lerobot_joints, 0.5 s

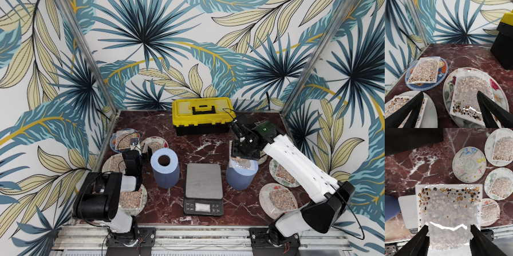R joints 34 88 92 -81 12 40, 280 -163 225, 29 -5 -96, -14 -99 1, 59. L joints 0 90 21 48 -11 -1, 388 329 84, 91 18 -37, 17 -98 -5, 94. Camera -97 54 880, 62 -1 -78, 0 -100 1
{"right_j1.pos": 33.7, "right_j2.pos": 88.0, "right_j3.pos": 92.3, "right_j4.pos": -80.6, "right_j5.pos": 12.5, "right_j6.pos": 39.9, "right_grip.pos": 63, "left_j1.pos": -0.4, "left_j2.pos": 89.9, "left_j3.pos": 21.4, "left_j4.pos": 47.5, "left_j5.pos": -11.1, "left_j6.pos": -1.0, "left_grip.pos": 100}

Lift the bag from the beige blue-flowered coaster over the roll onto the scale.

{"right_j1.pos": 49.4, "right_j2.pos": 94.9, "right_j3.pos": 100.1, "right_j4.pos": -85.4, "right_j5.pos": 18.4, "right_j6.pos": 56.3, "right_grip.pos": 48, "left_j1.pos": -0.4, "left_j2.pos": 89.9, "left_j3.pos": 21.4, "left_j4.pos": 47.5, "left_j5.pos": -11.1, "left_j6.pos": -1.0, "left_grip.pos": 100}
